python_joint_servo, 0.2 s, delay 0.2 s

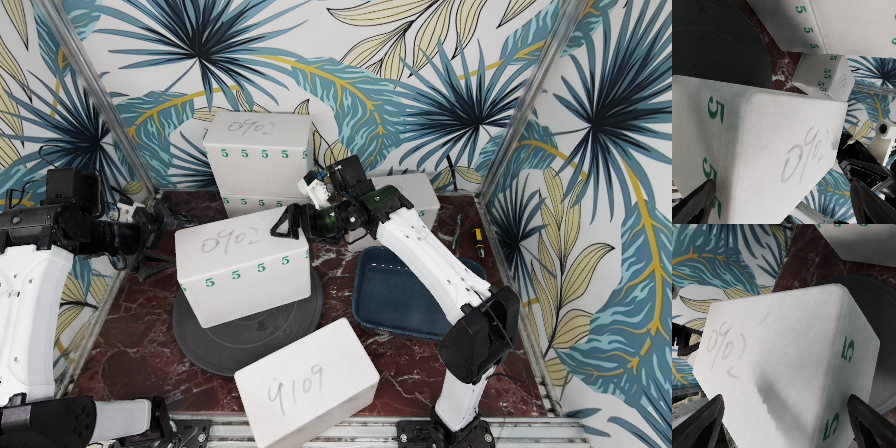R joints 33 102 105 -50 -37 27, 333 29 300, 12 80 -59, 39 -59 -71, 94. L joints 9 76 94 -79 41 -42, 285 238 334, 45 -58 -68, 45 -51 73, 94. Camera -109 -55 877, 63 -1 -78, 0 -100 2
right.servo_j([0.573, 1.775, 1.827, -0.880, -0.638, 0.474])
right.gripper.move(0.094)
left.servo_j([0.163, 1.328, 1.647, -1.385, 0.709, -0.741])
left.gripper.move(0.094)

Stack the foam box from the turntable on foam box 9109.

right.servo_j([0.568, 1.740, 1.909, -0.921, -0.754, 0.451])
left.servo_j([0.077, 1.294, 1.715, -1.390, 0.793, -0.855])
